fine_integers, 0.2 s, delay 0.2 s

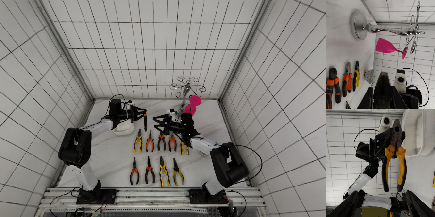R 333 -17 239, 28 96 -6, -2 -6 -100, 75. L 437 64 204, 32 -92 -23, 11 -21 97, 25. Camera -116 -55 899, 65 0 -76, 0 -100 0
33273,-1678,23908,-16223,2362,-2110,7478,43740,6381,20355,17785,3312,2186,2488

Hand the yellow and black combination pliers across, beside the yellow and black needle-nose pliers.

33562,-1292,25075,-15766,1891,-2014,7574,42895,5389,23959,17054,2393,2457,0
